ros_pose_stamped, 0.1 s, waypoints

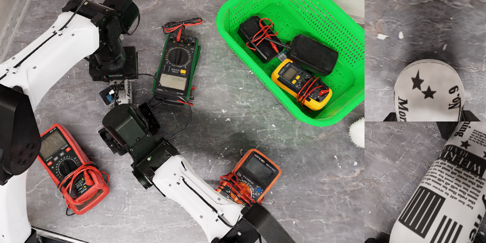R 336 196 13, 47 54 -70, 75 -66 0, 72. L 432 233 32, 0 1 -100, 31 -95 -1, 51. Camera 153 3 750, 28 7 -96, 25 -97 0
right_pose: {position: {x: 0.3359, y: 0.1964, z: 0.0134}, orientation: {x: -0.840, y: -0.379, z: -0.354, w: 0.161}}
right_gripper: {position: 0.0719}
left_pose: {position: {x: 0.4320, y: 0.2333, z: 0.0319}, orientation: {x: -0.987, y: -0.158, z: 0.000, w: 0.003}}
left_gripper: {position: 0.0513}

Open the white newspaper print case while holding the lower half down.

right_pose: {position: {x: 0.3336, y: 0.1935, z: 0.0099}, orientation: {x: -0.842, y: -0.380, z: -0.348, w: 0.157}}
right_gripper: {position: 0.0569}
left_pose: {position: {x: 0.4314, y: 0.2336, z: 0.0317}, orientation: {x: -0.988, y: -0.153, z: 0.000, w: 0.000}}
left_gripper: {position: 0.0104}
